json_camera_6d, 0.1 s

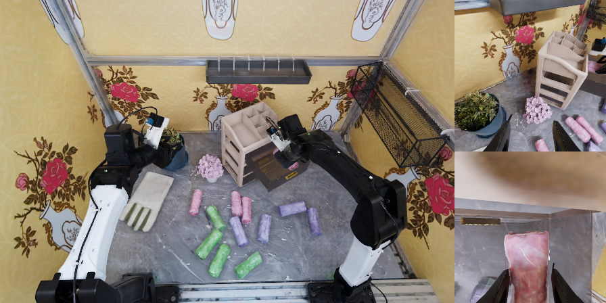R 221 20 897, 2 17 98, 79 -61 9, 44. L -169 -28 737, 52 -36 78, 83 42 -36, 45. Camera 885, 1 -65 -76
{"right": {"position": [0.221, 0.020, 0.897], "rotation": [-0.617, -0.772, 0.150, 0.786, -0.612, 0.087], "gripper": 0.044}, "left": {"position": [-0.169, -0.028, 0.737], "rotation": [0.199, -0.834, -0.515, 0.832, 0.421, -0.361], "gripper": 0.045}}

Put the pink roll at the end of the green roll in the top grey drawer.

{"right": {"position": [0.222, 0.015, 0.879], "rotation": [-0.614, -0.773, 0.158, 0.788, -0.610, 0.083], "gripper": 0.045}, "left": {"position": [-0.169, -0.028, 0.737], "rotation": [0.199, -0.834, -0.515, 0.832, 0.421, -0.360], "gripper": 0.045}}
